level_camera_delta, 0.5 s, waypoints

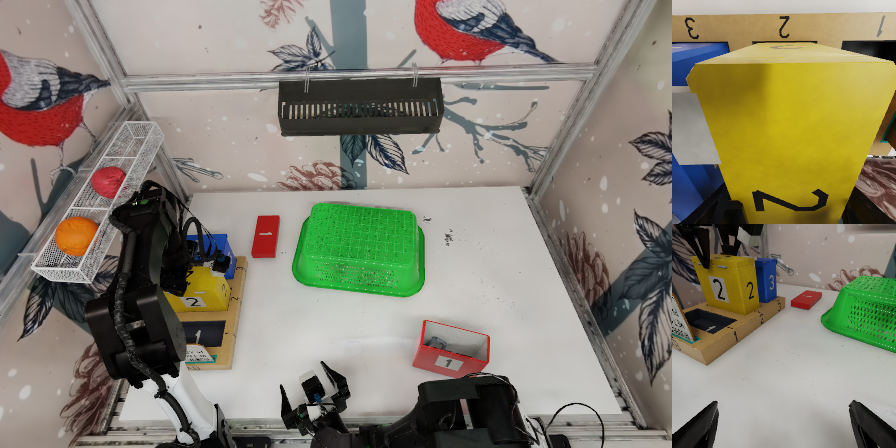R -87 806 238, -49 16 86, 87 0 50, 90. L -377 745 448, -12 99 3, 1 3 -100, 70. Camera 894, -2 78 63, 100 3 0

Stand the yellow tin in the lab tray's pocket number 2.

R500500500500500500501 L496504506495500496464
